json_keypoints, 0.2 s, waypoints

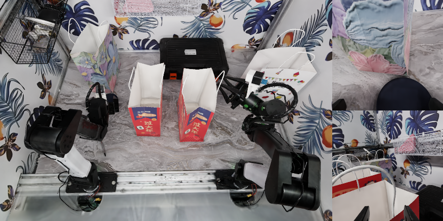R 289 -210 291, 59 78 21, 80 -59 -11, 41. L 380 296 60, 91 17 -38, 13 -98 -13, 94. Camera -138 4 837, 50 -1 -87, -2 -100 0
{"right": {"points": [217.2, -303.1, 265.7, 264.2, -192.1, 294.1, 313.0, -227.7, 287.6]}, "left": {"points": [270.4, 275.0, 105.3, 387.0, 239.9, 52.4, 372.3, 351.5, 67.8]}}

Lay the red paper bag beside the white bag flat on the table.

{"right": {"points": [239.1, -281.6, 278.5, 292.8, -174.2, 305.9, 336.0, -208.6, 300.1]}}
